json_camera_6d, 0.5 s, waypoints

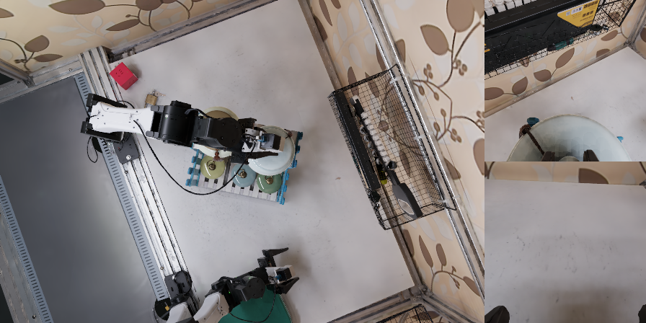R 151 330 1196, 88 -25 40, 32 94 -11, 90. L 71 -31 875, 85 18 50, -17 98 -5, 18. Camera 1296, 0 -5 -100
{"right": {"position": [0.151, 0.330, 1.196], "rotation": [0.349, -0.227, -0.909, 0.317, 0.942, -0.113], "gripper": 0.090}, "left": {"position": [0.071, -0.031, 0.875], "rotation": [0.498, 0.042, -0.866, -0.173, 0.983, -0.052], "gripper": 0.018}}

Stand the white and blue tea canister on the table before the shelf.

{"right": {"position": [0.151, 0.329, 1.196], "rotation": [0.349, -0.227, -0.909, 0.317, 0.942, -0.113], "gripper": 0.090}, "left": {"position": [0.070, -0.033, 0.855], "rotation": [0.443, 0.026, -0.896, -0.157, 0.986, -0.049], "gripper": 0.000}}
